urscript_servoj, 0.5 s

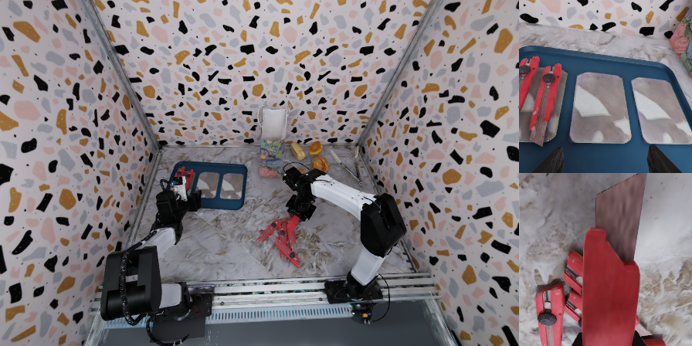R joints 30 103 77 -66 -4 69, 268 -136 82, -6 4 -100, -63 -78 0, 32. L joints 4 80 29 26 17 -4, 392 286 126, 89 -22 -41, -16 -97 19, 62. Camera -113 73 882, 61 -8 -79, -9 -100 3
servoj([0.5205, 1.7902, 1.3398, -1.1518, -0.0702, 1.2024]) # right
rq_move(173) # right
servoj([0.0773, 1.4027, 0.5126, 0.4502, 0.2911, -0.0677]) # left
rq_move(94) # left

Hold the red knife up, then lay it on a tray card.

servoj([0.5547, 1.8068, 1.4244, -1.2371, -0.0713, 0.4535]) # right
rq_move(255) # right
servoj([0.0230, 1.2661, 0.4110, 0.3905, 0.2782, -0.2616]) # left
rq_move(92) # left
